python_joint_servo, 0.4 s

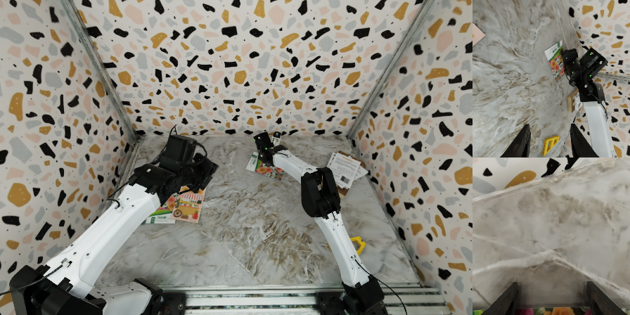R joints 23 156 131 -32 33 38, 610 -138 15, 64 -32 -70, -42 -91 3, 70. L joints -24 77 71 -38 9 -73, 337 127 256, 58 -44 -68, 46 -51 72, 39. Camera -55 61 795, 64 -2 -77, -1 -100 1
right.servo_j([0.404, 2.716, 2.283, -0.560, 0.584, 0.659])
right.gripper.move(0.070)
left.servo_j([-0.420, 1.338, 1.233, -0.664, 0.162, -1.280])
left.gripper.move(0.039)

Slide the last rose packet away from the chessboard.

right.servo_j([0.484, 2.574, 2.000, -0.461, 0.600, 0.740])
left.gripper.move(0.040)
